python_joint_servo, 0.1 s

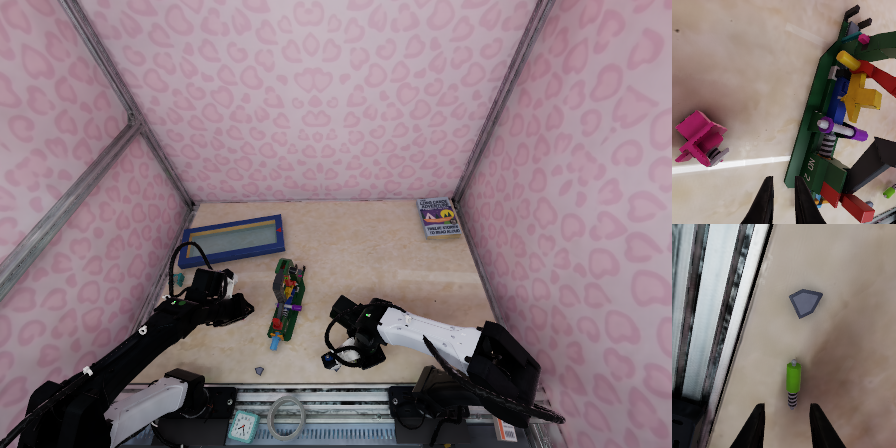R joints 54 75 42 -56 -6 -58, 103 -135 55, -7 8 -99, 93 38 -3, 32. L joints -14 60 32 -33 17 -31, 225 196 83, 35 -39 -85, 12 -88 46, 16. Camera -114 -80 884, 64 1 -77, 0 -100 -2
right.servo_j([0.944, 1.302, 0.735, -0.970, -0.096, -1.010])
right.gripper.move(0.032)
left.servo_j([-0.250, 1.052, 0.558, -0.580, 0.290, -0.535])
left.gripper.move(0.016)

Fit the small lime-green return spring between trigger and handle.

right.servo_j([0.953, 1.294, 0.730, -0.952, -0.067, -1.010])
right.gripper.move(0.033)
left.servo_j([-0.251, 1.053, 0.533, -0.514, 0.264, -0.522])
left.gripper.move(0.015)
